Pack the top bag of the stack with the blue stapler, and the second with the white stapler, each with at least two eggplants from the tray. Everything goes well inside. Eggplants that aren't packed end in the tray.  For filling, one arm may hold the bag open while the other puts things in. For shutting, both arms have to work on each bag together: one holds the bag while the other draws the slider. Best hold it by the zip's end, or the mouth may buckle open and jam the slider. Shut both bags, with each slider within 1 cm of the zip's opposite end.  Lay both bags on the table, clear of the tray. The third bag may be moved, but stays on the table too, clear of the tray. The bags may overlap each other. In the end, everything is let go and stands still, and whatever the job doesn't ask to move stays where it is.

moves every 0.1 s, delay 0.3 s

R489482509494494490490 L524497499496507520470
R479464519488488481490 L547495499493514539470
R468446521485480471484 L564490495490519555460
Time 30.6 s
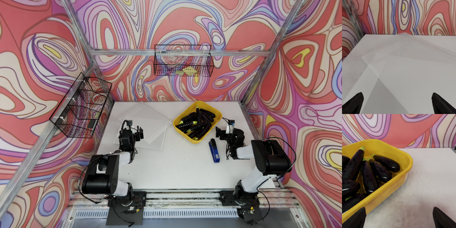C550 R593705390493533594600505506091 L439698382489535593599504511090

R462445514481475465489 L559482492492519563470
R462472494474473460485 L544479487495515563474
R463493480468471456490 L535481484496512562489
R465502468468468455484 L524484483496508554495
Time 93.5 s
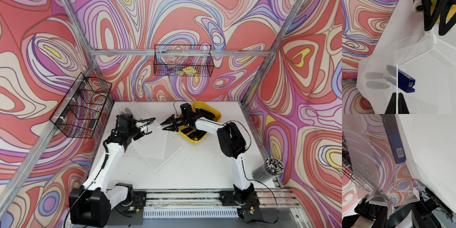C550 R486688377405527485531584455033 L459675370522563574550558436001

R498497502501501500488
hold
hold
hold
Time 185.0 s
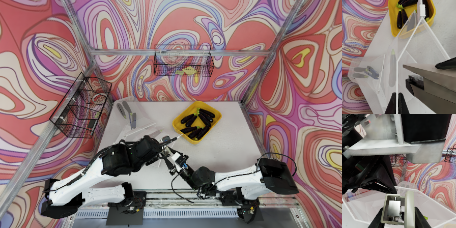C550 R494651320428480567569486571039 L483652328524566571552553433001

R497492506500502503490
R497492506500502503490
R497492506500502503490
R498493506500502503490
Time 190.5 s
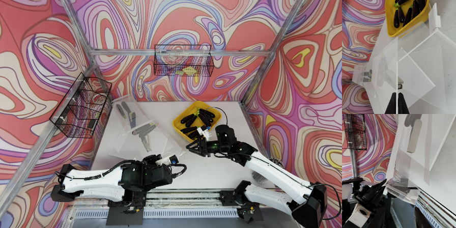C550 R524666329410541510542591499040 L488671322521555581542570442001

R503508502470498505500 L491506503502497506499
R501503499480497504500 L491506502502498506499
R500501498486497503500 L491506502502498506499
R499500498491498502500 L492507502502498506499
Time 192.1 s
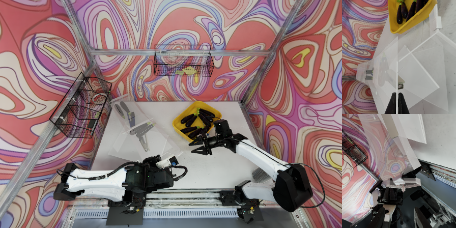C550 R527674333406533488534576445040 L487674323516552584541573446001

R481510493504501503491
R475515492505501503490
R473517493505503502495
R476509501506504502500
R479507505506505502500
R485508506504505501500
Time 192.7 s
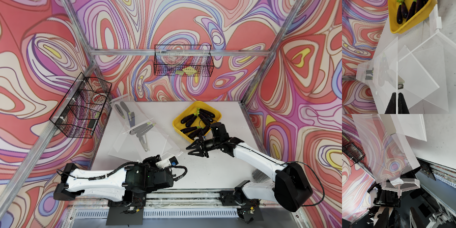C550 R522677329406531485534577445028 L487674323516552584541573446001

R490508504503504500500
R495507503503504499500
R497507502502503499500
R498507501502503499500
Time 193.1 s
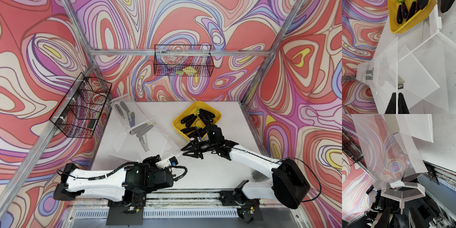C550 R516678329405529487531579448027 L487674323516552584541574446001

R499507501502502499500
R499508500502502499500
R499508500
R499507500501502499474
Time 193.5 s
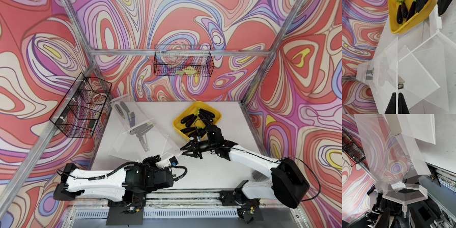C550 R515677330405529489530580448027 L487674323516552584541574446001

R499504501501501499474
R500502501501501499491
R500499502
R500499502
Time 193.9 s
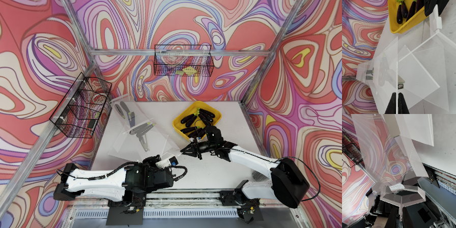C550 R515679330405530490531580448006 L486674323516552584541574446001

hold
hold
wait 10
R500498501 L501499500500500499521
R500498501 L501499500500500499521
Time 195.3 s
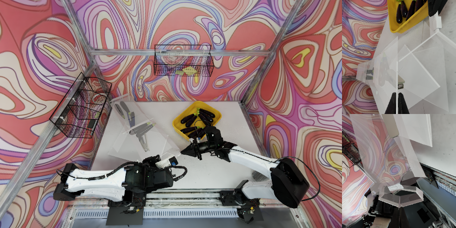C550 R515680329405530490531580449002 L486674323516553583540574446001

R499498500 L501499500500500500515
R499497498
R499496496500498502499
R500496497500498502499
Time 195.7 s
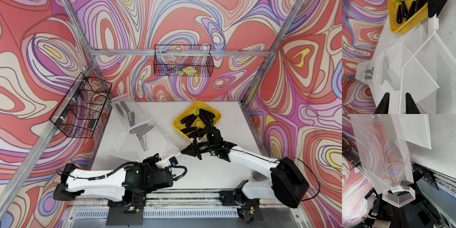C550 R515680331406532492531580448002 L486674323516553583541573446021

R500496497500498502499
R500496497500497502499
R499497496500497502499 L498492488
R499497496500497502499 L496484476
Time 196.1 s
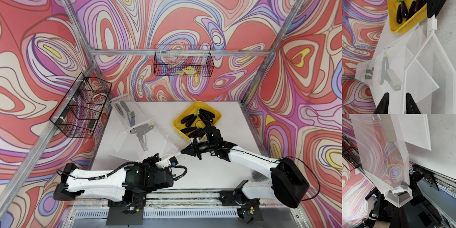C550 R515681331406532493531579448002 L487674323516553583541573446021

R499498497 L500483474502501500500
L499486483504498501500
L507496498507498502500
L519501507508500502500
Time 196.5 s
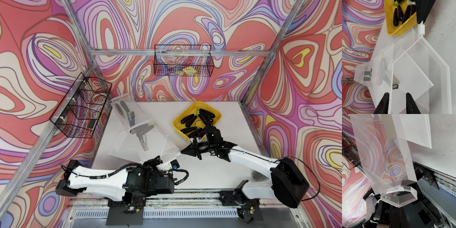C550 R515680330405531491531579448002 L489672317520554582539572443021

L533506514509504502500
L542510517510506502500
L543512517510508503500
L543510515510508503500
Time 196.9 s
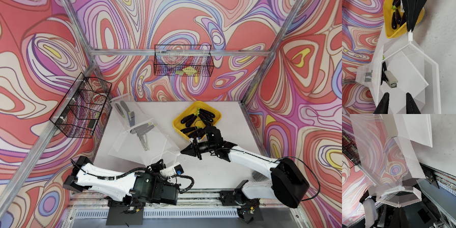C550 R515679330405530490531580448002 L494671315519553583537574444021

L535505512508507501500
L528502510507506501500
L517500507506504500500
L510500505505502501500
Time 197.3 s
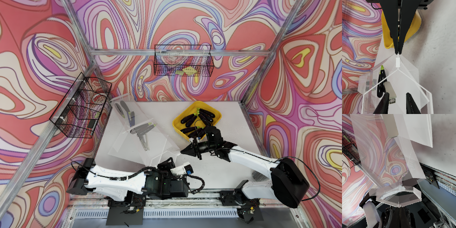C550 R515679330405530490531580448002 L505677319523549584531579446021

L505501504504501501500
L501501504503500502500
L499501504503499501500
L498501504503499502500
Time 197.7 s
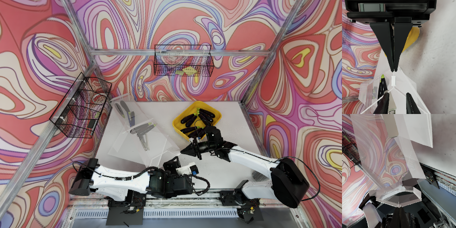C550 R515679330405530490531580449002 L511677320527546585529580448021

L497502504503499502500
L497501503
L498501502
hold
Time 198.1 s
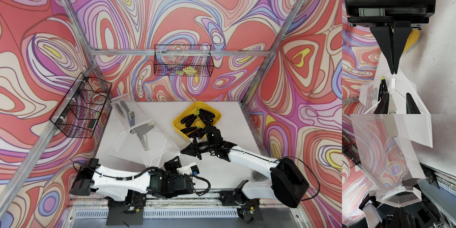C550 R515679330405530490531580448002 L512677321527545585529581448021

hold
hold
hold
L501502507
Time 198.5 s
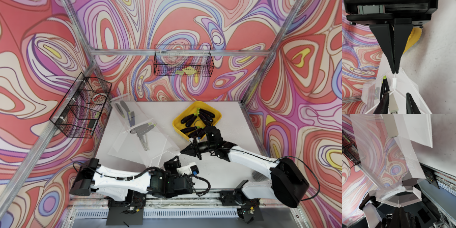C550 R515680330405530490531580448002 L511677321526543586528582450021

L503504515
L505505517
L509504513498502498500
L508504508498503499500
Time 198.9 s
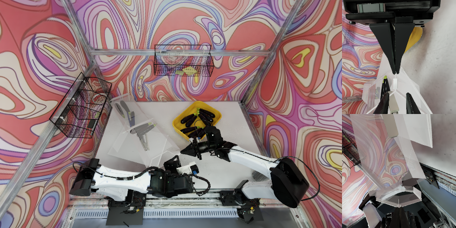C550 R515680330405530490531580448002 L511677323525543587528583451021

L506505504498503500500
L504505501498503501500
L503505499498503501500
L503504499497502501500
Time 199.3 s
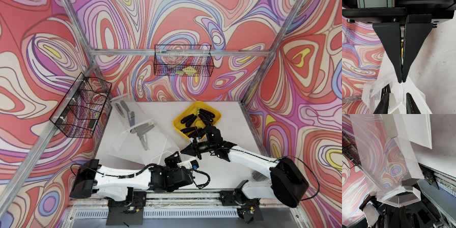C550 R515680330405530491531580449002 L512678328524542588530583452021

L502504498497502500500
L502504498497502500500
L502503498
L502503498498501500478
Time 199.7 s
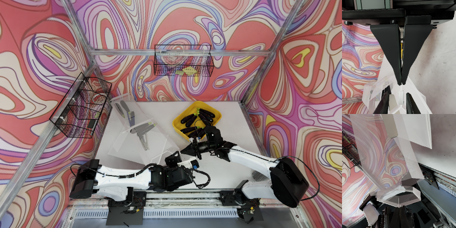C550 R515680330405530491531580448002 L512678328525542587529583452021

L501502499499501500478
L499500500500500501493
L499500500500500501494
L499500500500500501494
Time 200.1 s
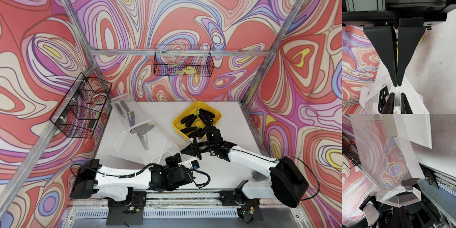C550 R515680330405530490531580448002 L513679328527544586529581450007

L499500500500500501494
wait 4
R502499501 L494500497
R503499501 L489500494501499500494
R504500502500499499499 L484501491500498499494
R506500503500498498499 L478501489500497498494
R510500508501497498499 L474502487500495498494
R514503514503497497499 L469505487501494499494
R519506523505499495499 L465510488500491500494
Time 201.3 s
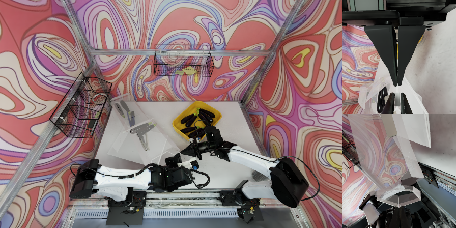C550 R515680329406531488532579448002 L513679326528544585530580449007

R524509532507500494499 L460514489500489500494
R528510540509502494500 L454518487499488502494
R532512547512505493499 L449521486499488503494
R535514555514508492499 L444525484498488506494
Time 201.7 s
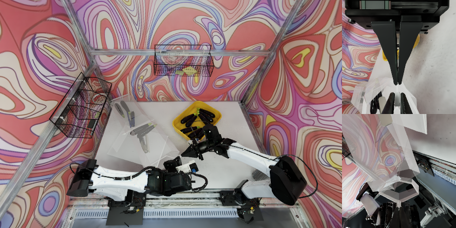C550 R516678324408530473540575447002 L513678322532543584540575447007

R540516562516511491499 L440529482497488507494
R539516560516509491499 L444529480496490505494
R526515539514502491499 L460524478494492498494
R520515527511499491499 L470522478493494495494
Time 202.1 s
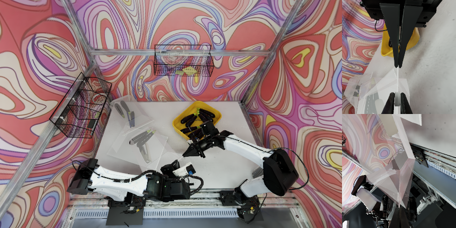C550 R520678327411530465545573449002 L508679317528542586550570450007

R518515522510498492499 L476521478492494494494
R516513519509498493499 L480518480492495494494
R514512518508498494499 L482516481492495494494
R512512515508499495499 L485515483492495494494
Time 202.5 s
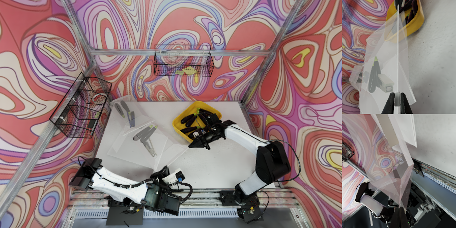C550 R527679338412537471547574452002 L496684312523542588552571453007

R510512514508499495499 L487514485492495493494
R508512512507499496499 L491512488492495493494
R507512512507499496499 L493511492492495493494
R506512511507500497499 L496510494492495494494
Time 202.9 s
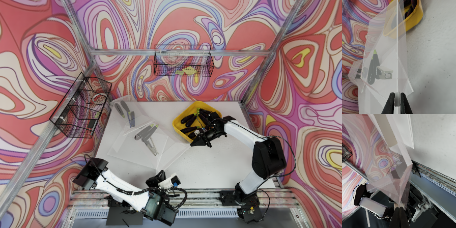C550 R529679340413539470550574454002 L492686307522542588553570453007

R506512510507500497499 L497510494492496494494
R505511509506500497499 L498509495493496493494
R504509507505500497499 L499509495493496493494
R502507505504500498499 L500507495493496492494
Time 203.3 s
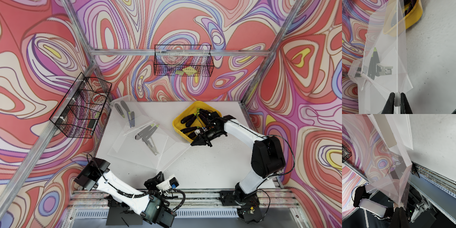C550 R530680341414541470550574455002 L490687306522543588553570453007

R501504503503500498499 L501506496494496492494
R501504503503500498499 L502504497495497493494
R501503503 L502503497496497494494
R500503503 L501502498497498496494
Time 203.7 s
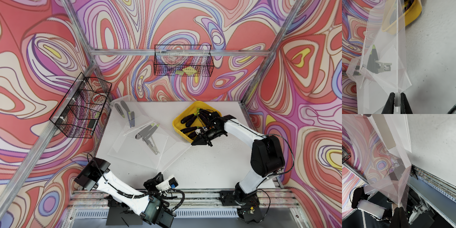C550 R531681342414542471551575457002 L489688305521545587554569452007

R500503503 L501501498498499497494
R501502503
R501502503
R501502503
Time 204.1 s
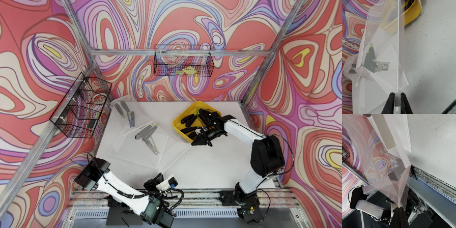C550 R531681342414542471551575458002 L490689305521546586557566451007

R501502503
R501502503
R501501503
R501501502
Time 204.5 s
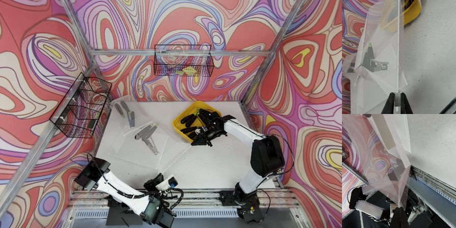C550 R531682342415543471552575459002 L490690305521547586559564451007

R501501503
R501501503
R501501502500501499525
R501501502500501499524
R501499499497501500516 L500498501
R497495487491499502500 L500498501
R496494483489498503500 L500498501
R496493484489499503500 L500499501501501503493
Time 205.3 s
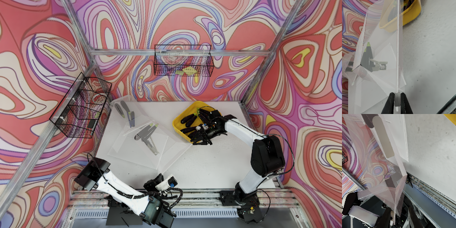C550 R532684347416549477554577466025 L490690304522547586560562450007

R496493486490499503500 L500500501501501503493
R496494489492499503500 L501501501501501503493
R507487495494501502500 L502507499500501503493
R518480503496503502500 L504514497500502504493
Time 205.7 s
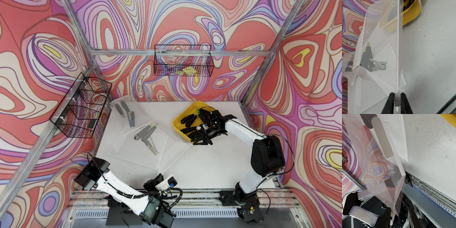C550 R532683346416548476554576464025 L490690304522547585561562450007

R524471507499508501500 L506526495498501505493
R526467510501512501500 L507537493497501507493
R521465505501515500500 L508544492495501507493
R516461503502517500500 L508547492493500505493
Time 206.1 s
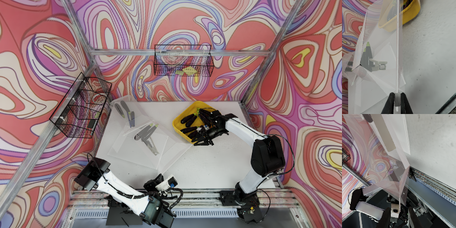C550 R534679345414544474552575458025 L490691304521548585559563450008

R511467503502516500500 L507543493492499503493
R509478505501515499500 L507539493491499501493
R507492507499511499500 L506531493492498500493
R506500508499508498500 L505524494493498500492
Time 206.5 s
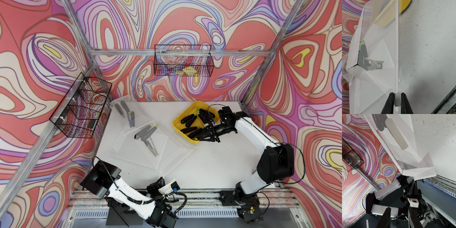C550 R540668346411544486545575452025 L491701303518550585552569449008

R506503508501506498500 L504518495494498499492
R505503506502504498500 L503514497495498499492
R506503506503504497500 L502512497496499499492
R506502505504503497500 L502510497496499499492
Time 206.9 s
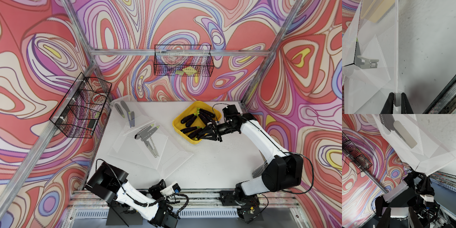C550 R540664346410542492539574446025 L492708302517553583550568446009

R505502504504503498500 L502510497496499499514
R503502503503501498500 L502509498496498499514
R501502502 L501506500499499500511
R501501502 L496498506506502505500
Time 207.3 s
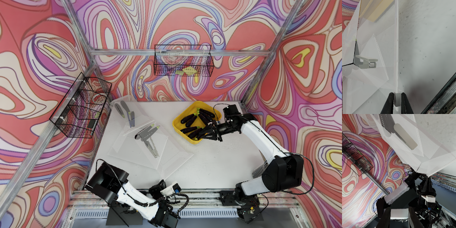C550 R541664347410543495539574445025 L492710301517555582551566445010

L494494508508503507500
L493493508508503506500
L494492508507503506500
L495493507506503505500
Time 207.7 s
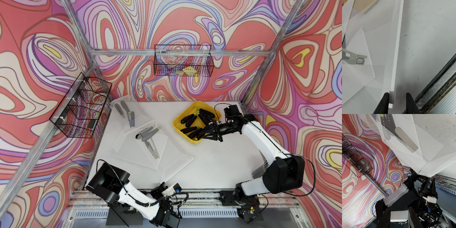C550 R542664347411545496539575446025 L494713299517562577557557441021

L497494505505502504500
L498496503503501502500
L500497501
hold
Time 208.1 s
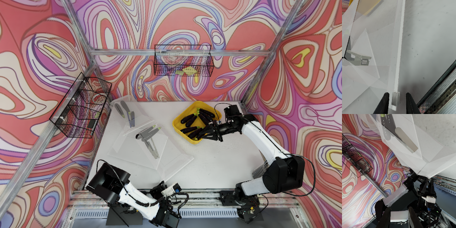C550 R542664347411545497539575447025 L493713300516559579553562443021

L502500499
L502500499
L502500499
L502500499
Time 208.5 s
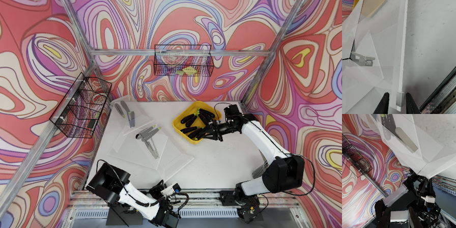C550 R542664348411545496540575447025 L492712301515557581552565444021

L502500499
L502500499
L502500499
L502500499
L501488494
L500476490
L500465492
L496460498
L493462506
L492466510
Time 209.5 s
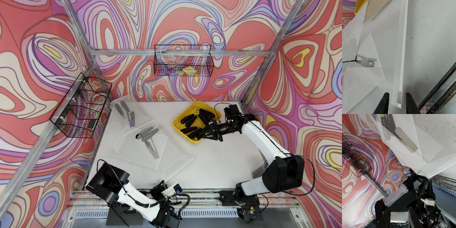C550 R542664348411545496540575447025 L494708299517557580552564444021

L492475510501499504500
L494481509501500504500
L495488505501501504500
L497492504
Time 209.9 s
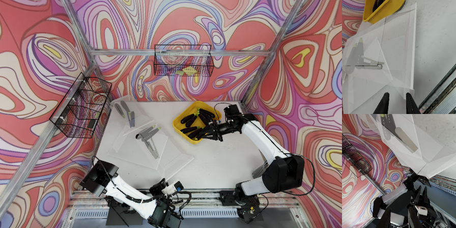C550 R542664348411545496540575447025 L495697300518558580555562443021

L497495502
L498496502
L498496501
L498496501
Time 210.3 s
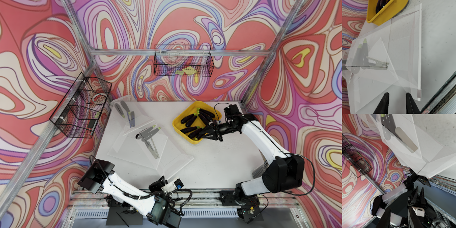C550 R542664348411545496540575447025 L494694301516558580552564444021

L499496501
L500497500
hold
hold
